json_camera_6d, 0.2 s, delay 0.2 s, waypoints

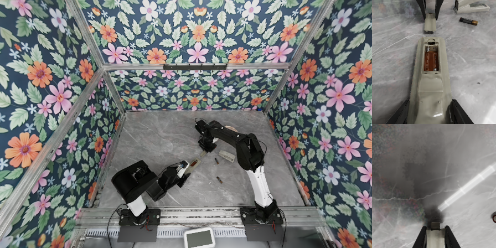R 131 175 992, 0 64 77, 70 55 -45, 23. L -1 288 912, 61 -14 78, 71 54 -45, 49. Camera 901, 0 -64 -77
{"right": {"position": [0.131, 0.175, 0.992], "rotation": [0.710, -0.540, 0.451, 0.704, 0.547, -0.453], "gripper": 0.023}, "left": {"position": [-0.001, 0.288, 0.912], "rotation": [0.361, -0.831, -0.424, 0.708, 0.540, -0.455], "gripper": 0.049}}

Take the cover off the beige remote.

{"right": {"position": [0.132, 0.184, 0.998], "rotation": [0.712, -0.540, 0.449, 0.702, 0.535, -0.470], "gripper": 0.046}, "left": {"position": [0.000, 0.288, 0.912], "rotation": [0.365, -0.828, -0.425, 0.708, 0.544, -0.451], "gripper": 0.006}}
